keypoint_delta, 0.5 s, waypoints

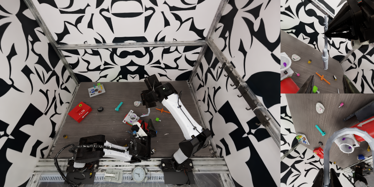R 2 625 433, -44 84 32, 23 45 -86, 9. L 24 680 327, 7 -6 100, 81 -58 -9, 46. Camera 921, -2 78 62, 100 2 0

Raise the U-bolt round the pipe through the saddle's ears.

R502499499502504492497496508 L501505503496503500502496498
